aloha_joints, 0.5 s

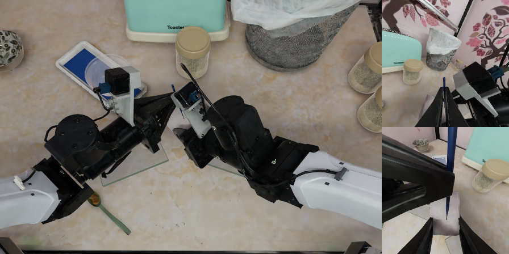R joints 50 85 42 7 2 2, 276 -1 120, 57 58 -59, 72 -70 0, 44. L joints -39 83 23 60 6 -22, 292 28 192, 69 -73 -2, -67 -64 37, 2. Camera -2 1 695, 43 -2 -90, 2 -100 3
[-0.687, 1.451, 0.394, 1.041, 0.104, -0.393, 0.03, 0.880, 1.483, 0.732, 0.118, 0.043, 0.029, 0.46]

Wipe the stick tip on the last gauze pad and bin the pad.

[-0.687, 1.540, 0.359, 1.158, 0.110, -0.396, 0.00, 0.878, 1.483, 0.732, 0.117, 0.043, 0.029, 0.35]
